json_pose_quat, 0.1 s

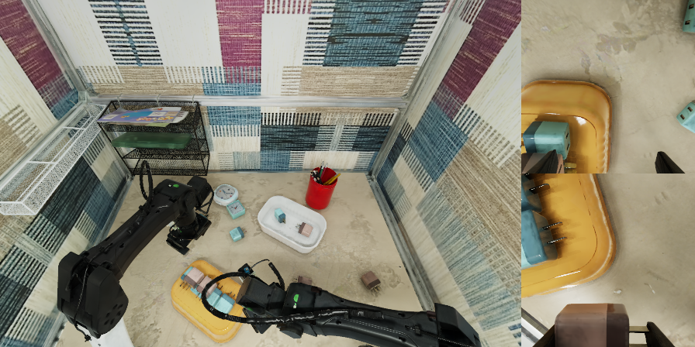R 149 -26 111, 32 27 -91, 63 -77 -1, 60. L 318 179 147, 1 4 -100, 85 -53 -1, 74. Camera -44 -18 840, 69 -2 -73, -2 -100 1
{"right": {"position": [0.149, -0.026, 0.111], "rotation": [0.077, -0.920, -0.327, -0.203], "gripper": 0.060}, "left": {"position": [0.318, 0.179, 0.147], "rotation": [0.017, -0.875, -0.484, -0.016], "gripper": 0.074}}

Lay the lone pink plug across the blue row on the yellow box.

{"right": {"position": [0.150, -0.004, 0.142], "rotation": [0.076, -0.907, -0.363, -0.197], "gripper": 0.020}, "left": {"position": [0.365, 0.185, 0.136], "rotation": [0.019, -0.876, -0.482, -0.029], "gripper": 0.075}}
